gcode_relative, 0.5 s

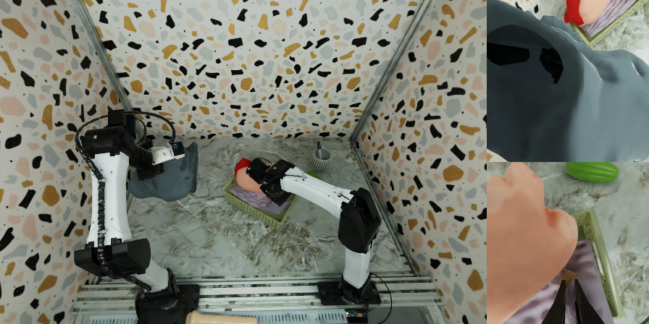R 323 -85 125, 34 -23 -91, -73 -68 -10, 12. L 316 311 321, 42 -22 -88, -88 -33 -34, 4. Camera -125 62 875, 64 -2 -77, -2 -100 0

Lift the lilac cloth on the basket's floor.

T1 G91 G1 X2.2 Y-1.1 Z-20.3 A-0.3 B0.0 C0.3 S0.0
T2 G91 G1 X0.0 Y0.0 Z0.0 A0.0 B0.0 C0.0 S0.0
